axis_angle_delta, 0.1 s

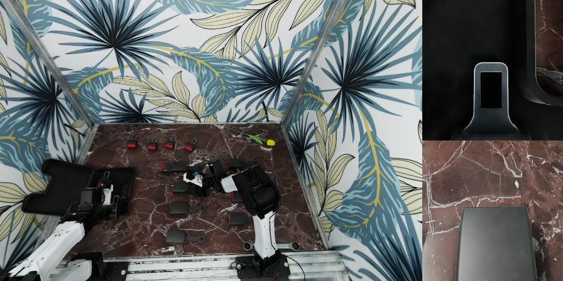R 324 -8 22, 4 89 -46, 100 -4 0, 47. L 234 309 30, 47 1 -88, 3 -100 0, 52. Camera -74 -72 894, 61 -6 -79, -4 -100 4

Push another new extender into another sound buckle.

right gripper: 0.2
left position: -0.1 -0.1 2.1; rotation: -0.11 0.82 -0.57 0.8; gripper: 1.1
